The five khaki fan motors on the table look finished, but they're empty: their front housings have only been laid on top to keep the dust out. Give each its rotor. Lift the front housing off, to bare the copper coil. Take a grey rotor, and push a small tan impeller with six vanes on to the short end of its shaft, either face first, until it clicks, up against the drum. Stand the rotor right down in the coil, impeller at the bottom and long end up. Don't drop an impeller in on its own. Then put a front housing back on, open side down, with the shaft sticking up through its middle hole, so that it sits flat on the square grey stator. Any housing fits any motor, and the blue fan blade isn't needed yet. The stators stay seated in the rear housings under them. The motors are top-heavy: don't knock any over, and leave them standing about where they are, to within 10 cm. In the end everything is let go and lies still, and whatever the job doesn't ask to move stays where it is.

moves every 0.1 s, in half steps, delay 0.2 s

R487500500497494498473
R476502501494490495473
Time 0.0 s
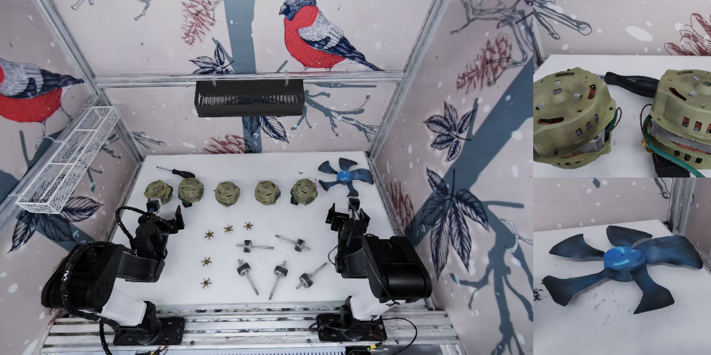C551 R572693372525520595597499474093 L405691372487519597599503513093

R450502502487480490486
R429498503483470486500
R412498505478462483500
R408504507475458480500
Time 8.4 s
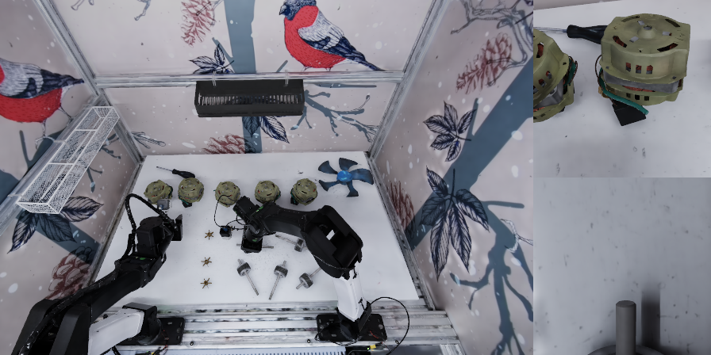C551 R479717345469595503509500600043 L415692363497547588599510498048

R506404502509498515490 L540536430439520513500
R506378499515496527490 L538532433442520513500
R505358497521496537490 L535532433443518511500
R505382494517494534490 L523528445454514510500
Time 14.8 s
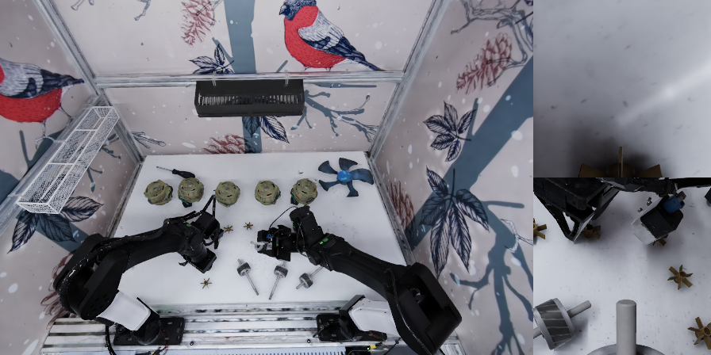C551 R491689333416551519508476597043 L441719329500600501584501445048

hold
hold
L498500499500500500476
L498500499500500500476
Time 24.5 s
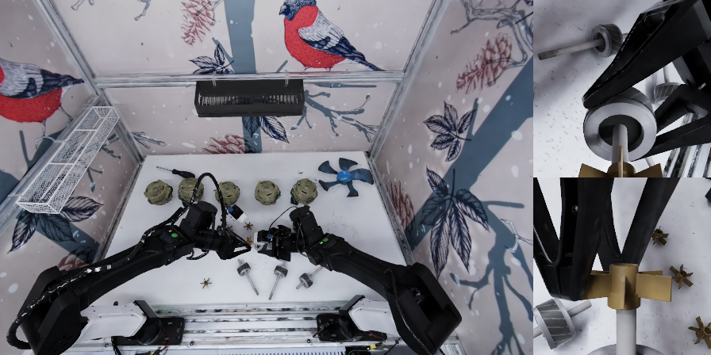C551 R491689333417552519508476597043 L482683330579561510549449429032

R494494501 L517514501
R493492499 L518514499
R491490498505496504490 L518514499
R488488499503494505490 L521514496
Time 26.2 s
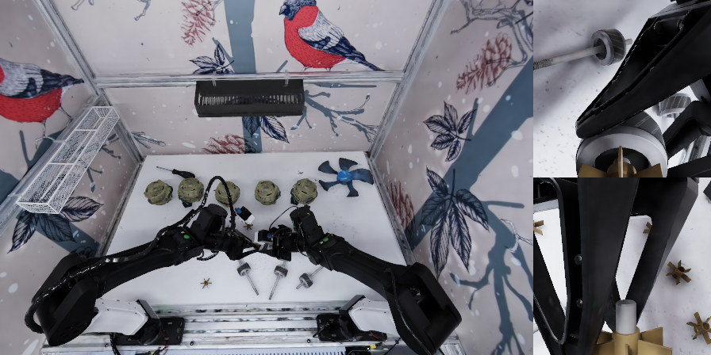C551 R492689334417552520508476597043 L488688331579561511550449430032

R498496499 L501504498
R498496499 L498500499502500501490
R498496499 L496498499
R498496499 L493498499
L494498498500500500514
L494498498502500501511
L494498498502500501507
R507512498497502495490 L494494501
R507512498497504495490 L496494499
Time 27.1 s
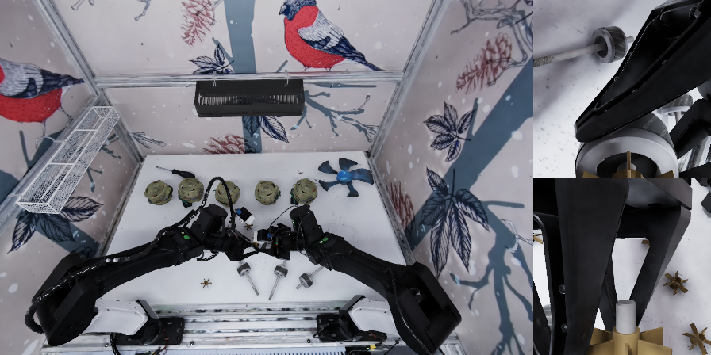C551 R491687334416550520507474596044 L488688331578561511550449430042

R507512498497504495490 L494494501
R507512498497504495490 L494494501
R508512499497504495490 L497494500
R507512501497504495490 L492492501
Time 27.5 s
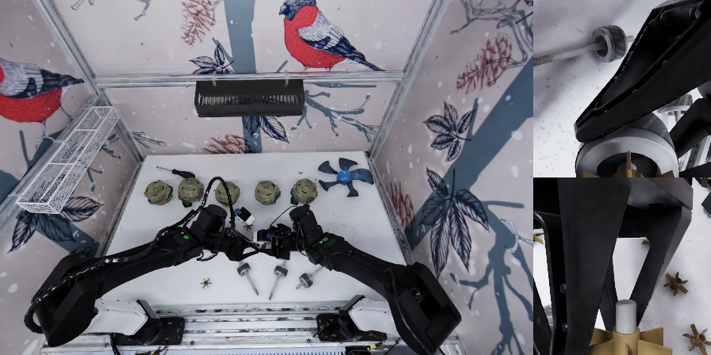C551 R491687334416550519507474596043 L488688331578561511550449430042

R507512501497504495490 L487488500
R507512501497504495490 L472480500
R506510499 L459472501
R504506498 L439472510500494503540
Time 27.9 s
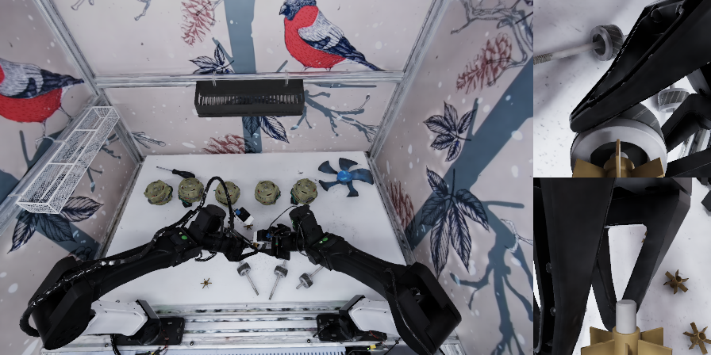C551 R491688334416551520507474596043 L486687330578561511549450429042

R504504498 L426476516501492506540
L444486512499494504532
L444494517501494506512
L440496524502492507506
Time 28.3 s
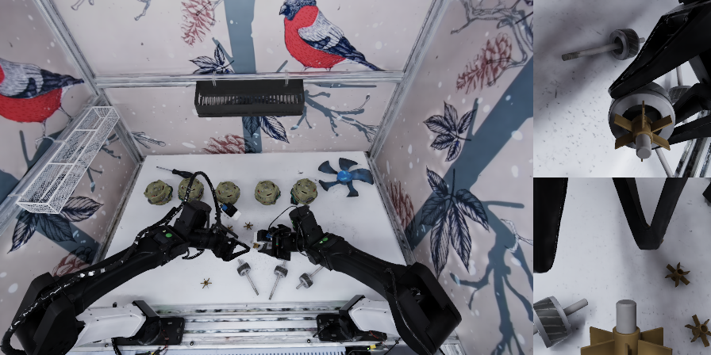C551 R491689334417552520508475596043 L477682333577562516554452431083

L432494535504488508500
L427494541505486509500
L428494543507486511500
L428490545508486509500
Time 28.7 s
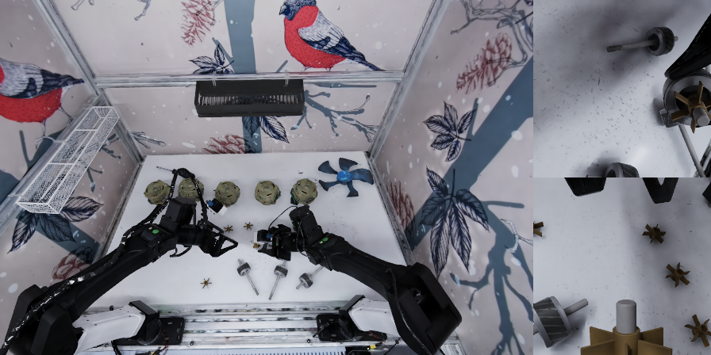C551 R492688334417552520508475596043 L466683337572565523561455435092

L451486533508492506500
L450486534508492506500
L445486538509490507500
L428486550509484507500
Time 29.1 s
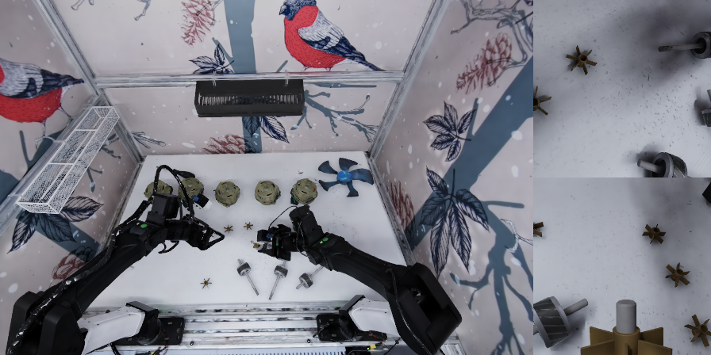C551 R492688334417552520508475596043 L455683343566568530569459440092

L446488539508490506500
L449492539507490508500
L444496542505490509500
L429498551507484511500
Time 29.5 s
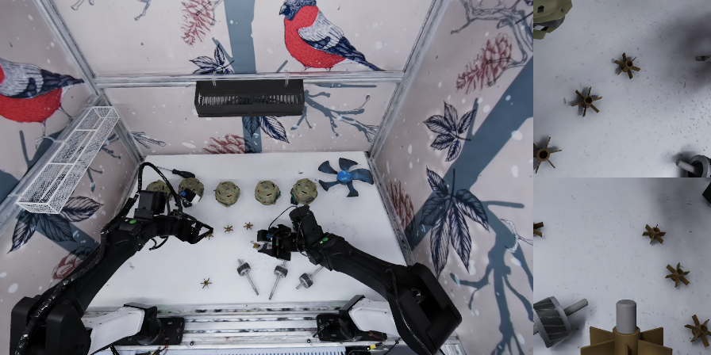C551 R492688334417552520508475596043 L444682349561569538575465444092

L444496542507488508500
L445496541505488509500
L438496546507486511500
L421496558509482512500
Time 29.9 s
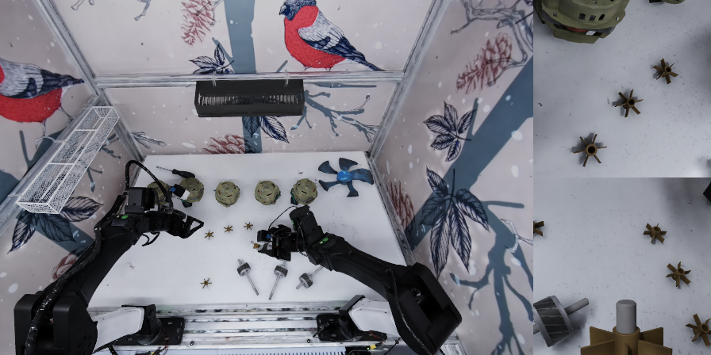C551 R492689334417552520508475597043 L435682354555570544580469449092

L438498546505486509500
L440496547507486511500
L435494550509486512500
L419494561510480513500
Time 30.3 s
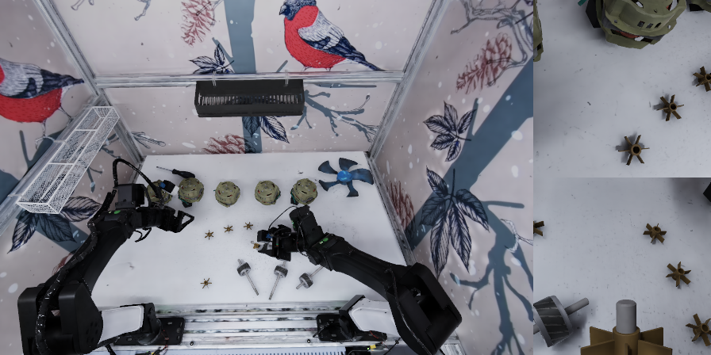C551 R492689334417552520508475597043 L425683359549572550585473455092

L435494553510484510500
L435492553511486511500
L431492555511484511500
L414490564512480514500
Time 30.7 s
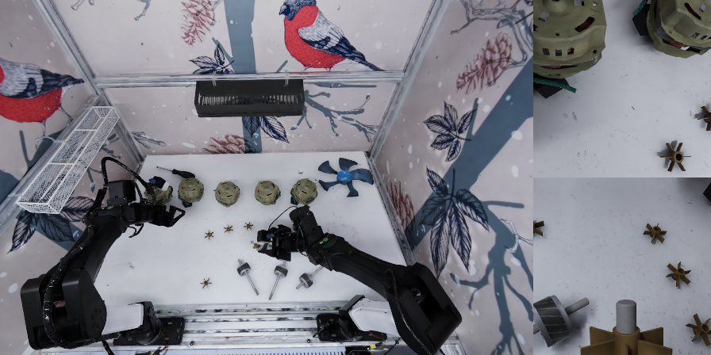C551 R492689334417552520508475597043 L416683365541573555590478462092

L432492554511484511500
L432492554510484513500
L428492555510484513500
L415492563510480513500
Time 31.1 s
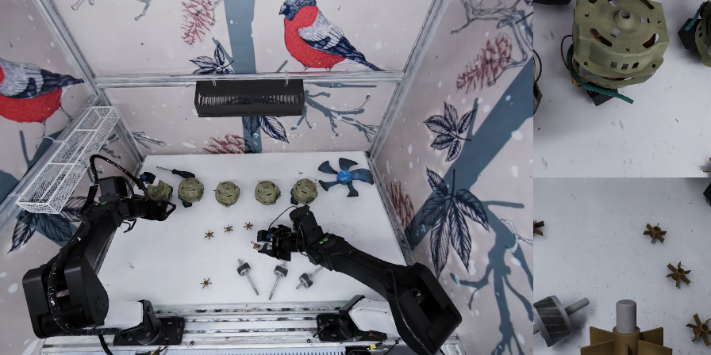C551 R492689334417552520508475597043 L406683371533573560594483469092

L428492553511484511500
L437492547510486510500
L445492543510488510500
L444492545508488509500
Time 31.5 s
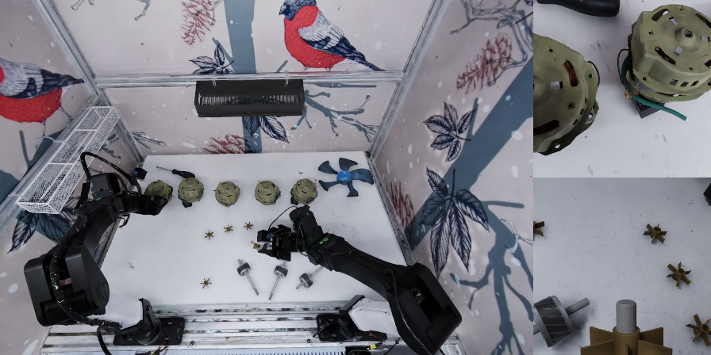C551 R492689334417552520508475597043 L396684376525572564596488476092

L448492540508488509500
L454492535507488508500
L462492531507490508500
L466494530506492505500
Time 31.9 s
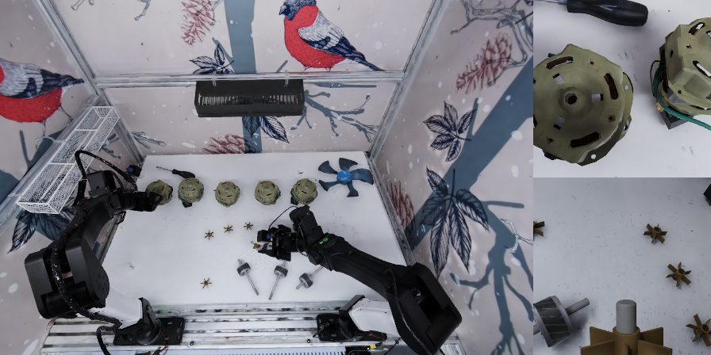C551 R492689334417552520508475597043 L391683380520572567598491480092

L465494528506492505500
L465494528506490505500
L465494528506490505500
L468494528506492505500
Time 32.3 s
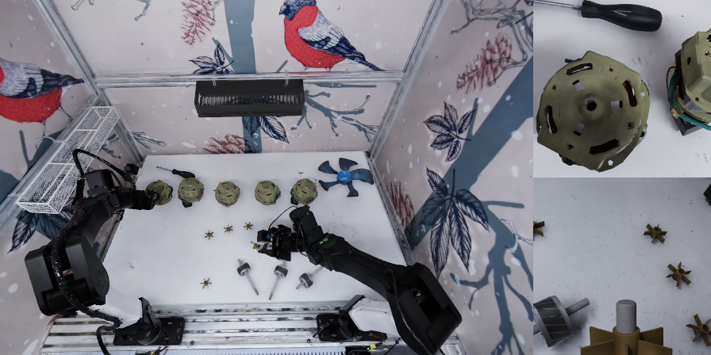C551 R492689334417552520508475597043 L388683382518571568598493482092

L470494525505492504500
L474494523505494504500
L480494519503494502500
L481494518503494502500
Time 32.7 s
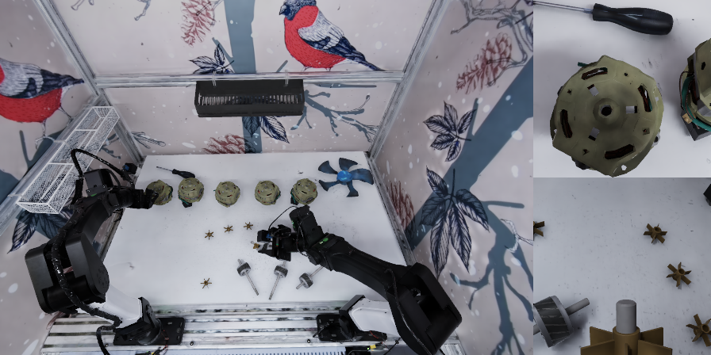C551 R492689334417552520508475597043 L386683383516571569598494484092

L481494518503494502500
L481496518503496502500
L485496516
L490498510
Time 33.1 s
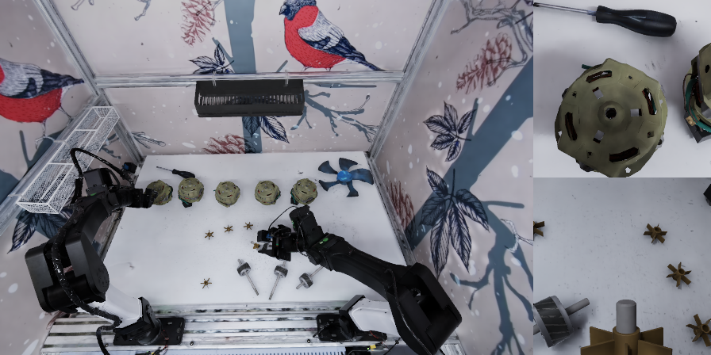C551 R492689334417552520508475597043 L385683384515571569599495484092

L496498505
hold
hold
hold
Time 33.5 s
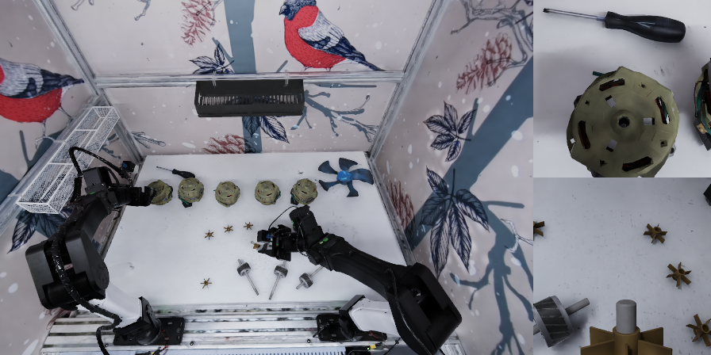C551 R492689334417552520508475597043 L384683385513570570599496485092

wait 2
L508510522
L513516541502500497500
L515516540
L517518536
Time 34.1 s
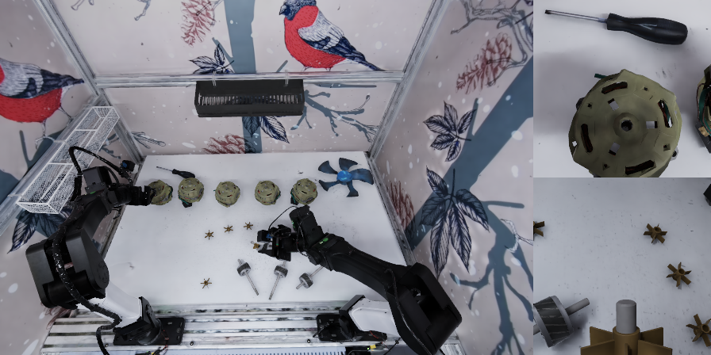C551 R492689334417552520508475597043 L383683387513570570599496486092

L516514535
L511514537
L511514531504502498500
L510514523
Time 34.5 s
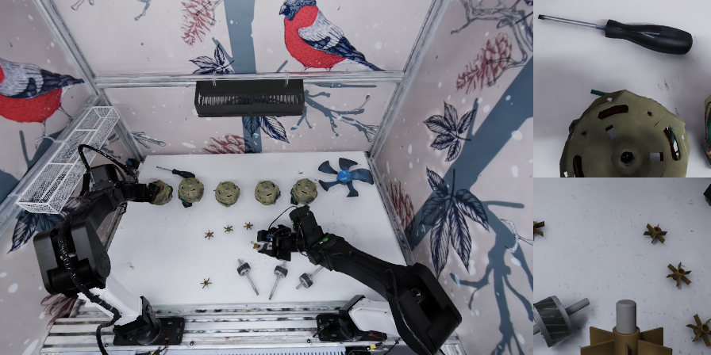C551 R492689334417552520508475597043 L384687392514570570599495486092

L508512516
L510512513
L513510510
L514514508
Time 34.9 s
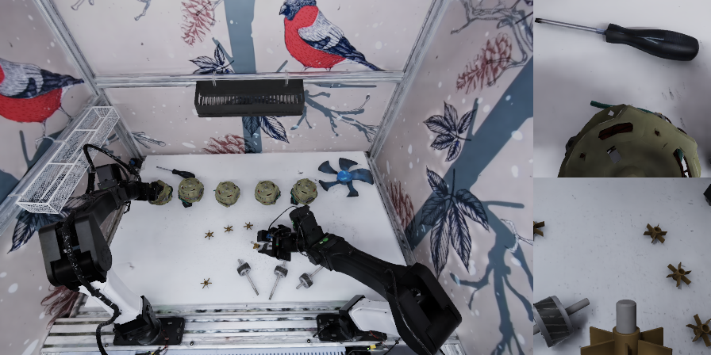C551 R492689334417552520508475597043 L384690396514569571599494486092

L515520504
L512520501
L512520497
L512518494
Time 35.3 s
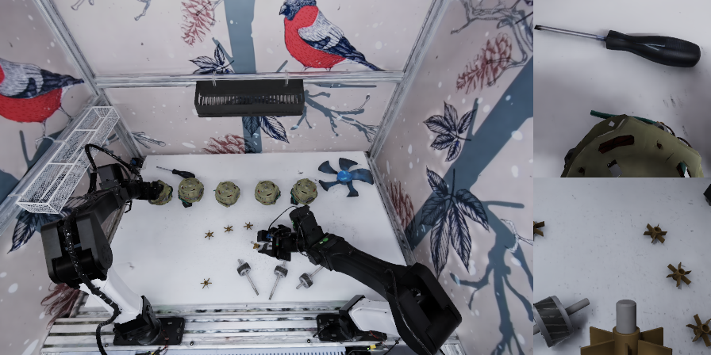C551 R492689334417552520508475597043 L385690397514568572599495486092

L513518493
L512520491
L513520490
L512520491
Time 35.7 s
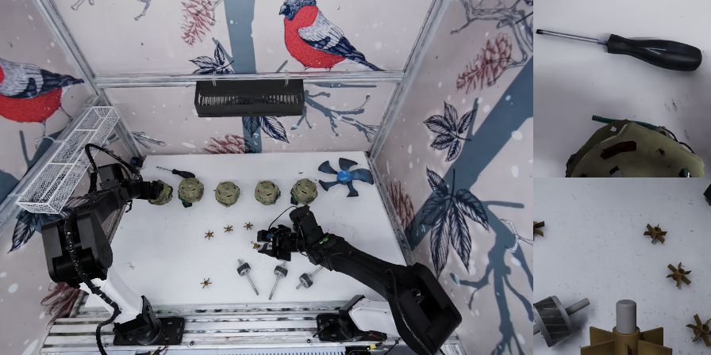C551 R492689334417552520508475597043 L384690398514567573599495486092

L508514493
L502506497
hold
hold
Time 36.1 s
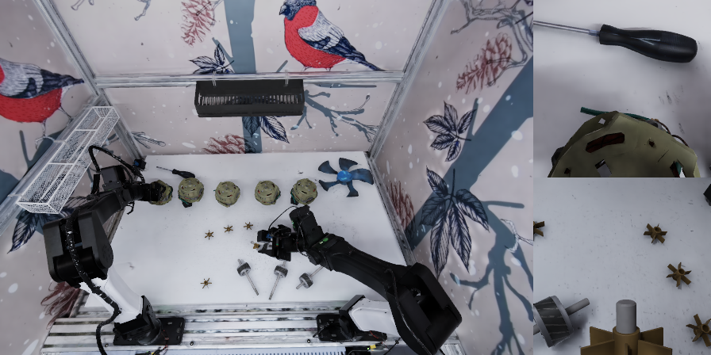C551 R492689334417552520508475597043 L386693397515568571599494485092

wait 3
L500504500
L502510501
L502514501
L500518503
L502518504
L502516504
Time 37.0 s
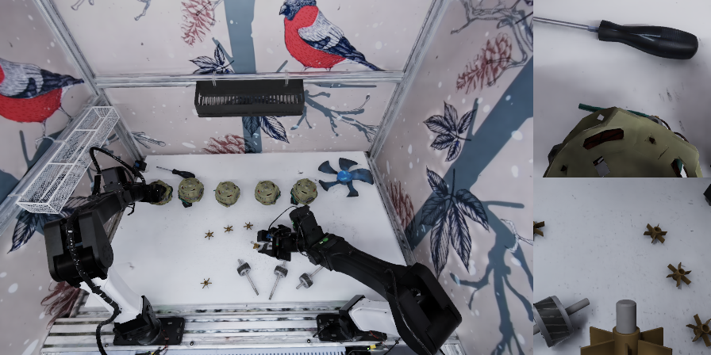C551 R492689334417552520508475597043 L386694397515569571599494485092

L502516504
L501510506
L502506504
L502502504
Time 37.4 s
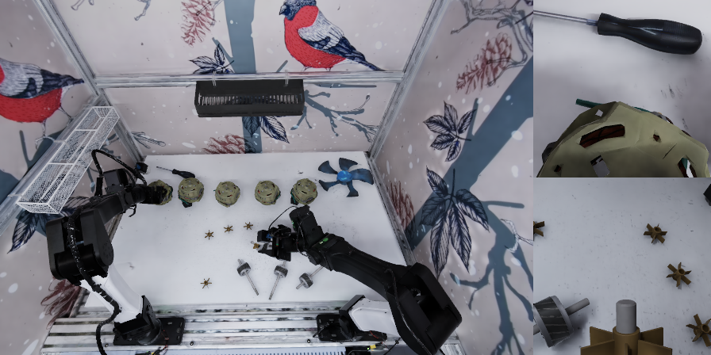C551 R492689334417552520508475597043 L386697397515569571599494485092

hold
hold
hold
hold
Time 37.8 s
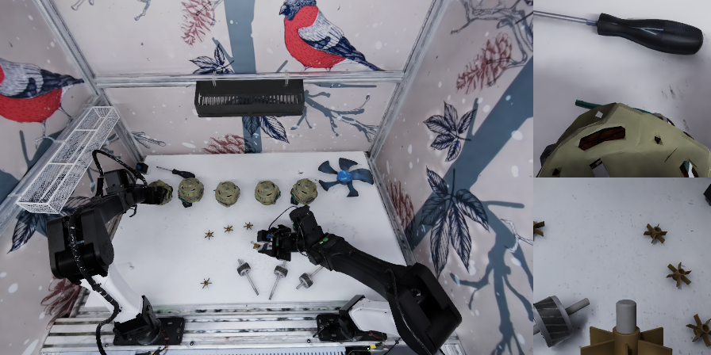C551 R492689334417552520508475597043 L386697397515568571599494485092

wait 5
L500500500500500500477
L500500500500500500477
L500500500500500500487
L500500500500500500488
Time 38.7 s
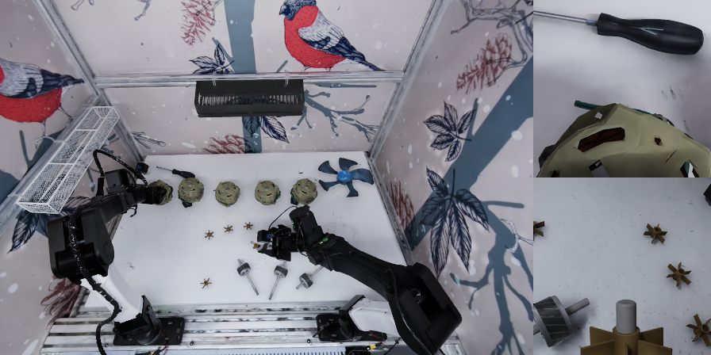C551 R492689334417552520508475597044 L386698397515568571599494485082

L500500500500500500488
hold
L500496500
L498492499
L497482498
L495472496
L494460495
L492448494500498500490
L493430492
L493412492
L496400486508500503490
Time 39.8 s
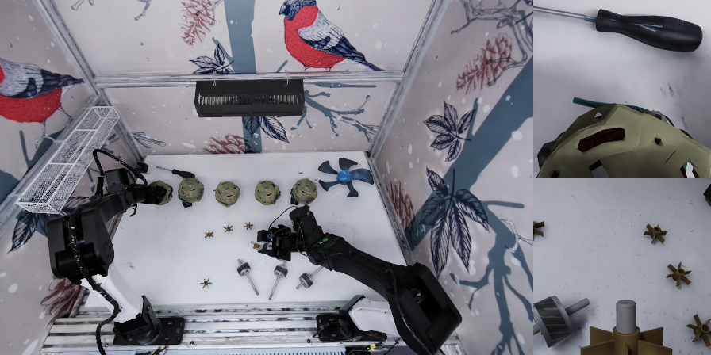C551 R492689334417552520508475597044 L387697397515570570599493485082

L498396480508500503490
L510424455506498505490
L521448438505498504490
L525470436
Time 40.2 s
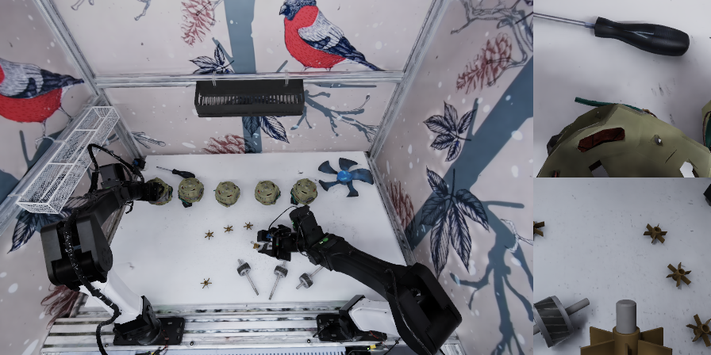C551 R492689334417552520508475597044 L387690394515571569599493486082

L528488433502498504490
L530496432502496504490
L534498428503496505490
L520482455509496505490
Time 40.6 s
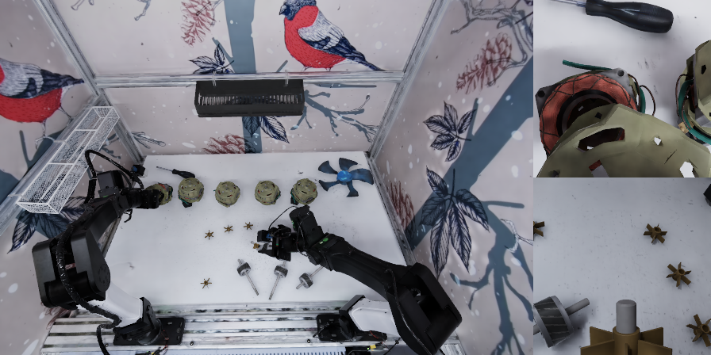C551 R492689334417552520508475597044 L391689383513572568599494487082

L519480464511496506490
L521488463511494506490
L532502446508494506490
L521494463509494505490
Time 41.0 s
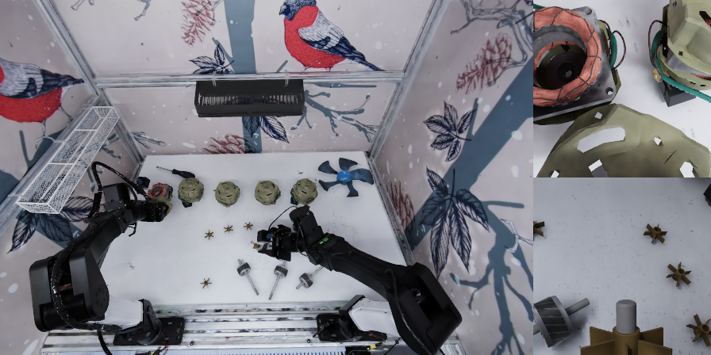C551 R492689334417552520508475597044 L396693373512574566599494489082

L521498473509492505490
L526504480508490506490
L530508478508490506490
L535512492506490505490
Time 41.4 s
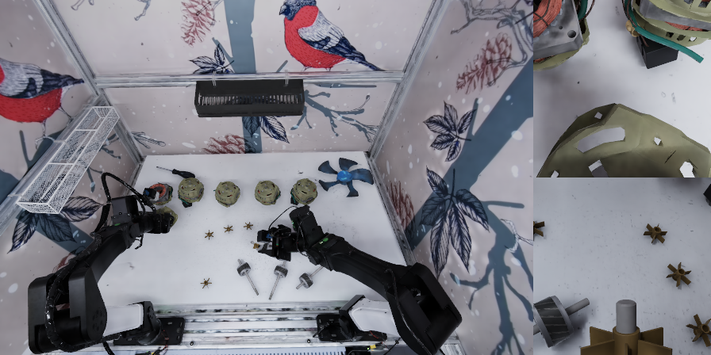C551 R492689334417552520508475597044 L402698364510576564599496490082

L531514509508486506490
L527518521511486506490
L521526525509488505490
L504512521508488503490
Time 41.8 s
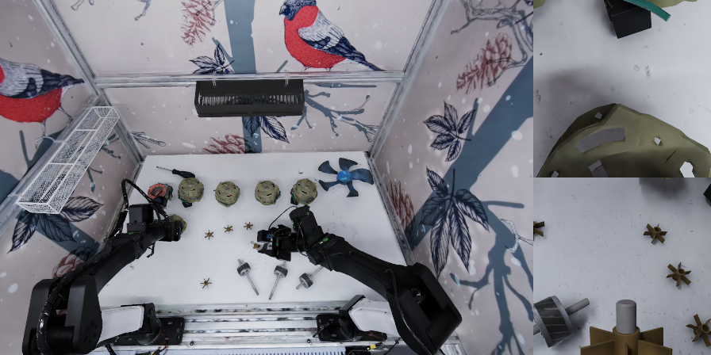C551 R492689334417552520508475597044 L410704360507578562600498491082

L494506523512488501490
L491500524514492501490
L494504518512494501490
L495504516509496502490
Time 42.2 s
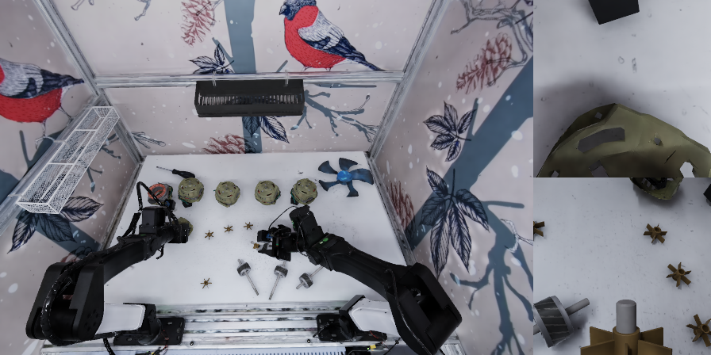C551 R492689334417552520508475597044 L413711361505579562600499494082

L495498519512496501490
L496498518512498501490
L496500515510498500490
L497500513510498500490
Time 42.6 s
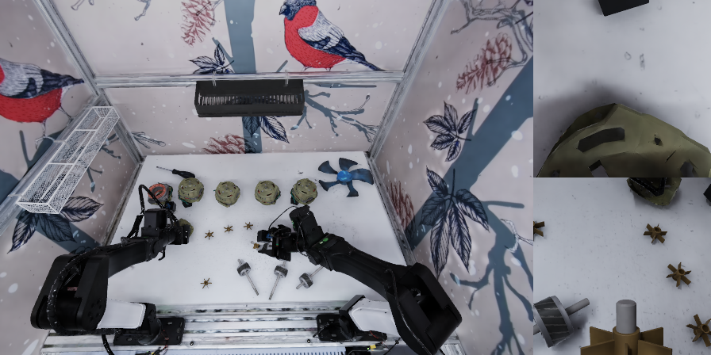C551 R492689334417552520508475597044 L413714361503578562600499496082

L498496516510498500490
L496494515509498502490
L497494513507498501490
L497494510506498502490
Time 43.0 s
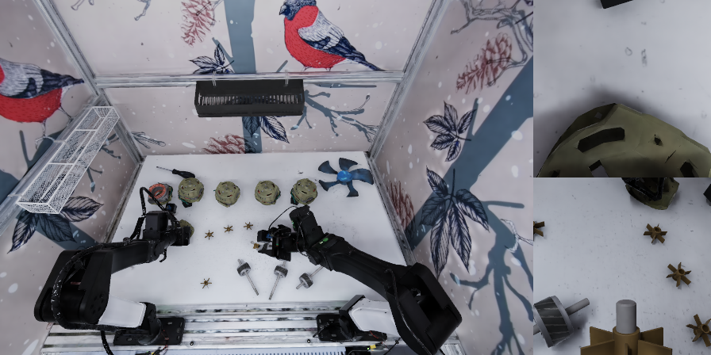C551 R492689334417552520508475597044 L413716362503578563600499496082

L497494508
L496494505
L496494502
L496494502
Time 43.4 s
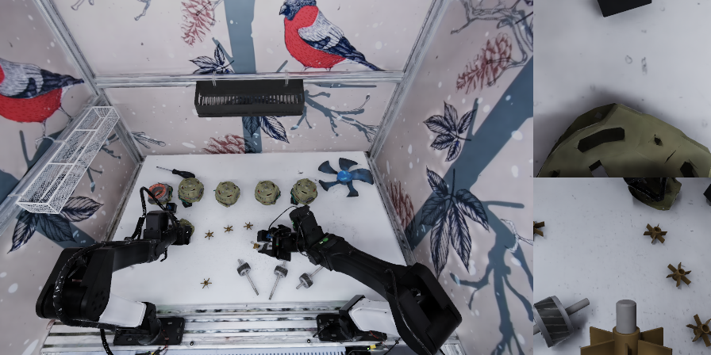C551 R492689334417552520508475597044 L413716363503577564600499496082

L496494502
L496494502
L496494502
L498494503
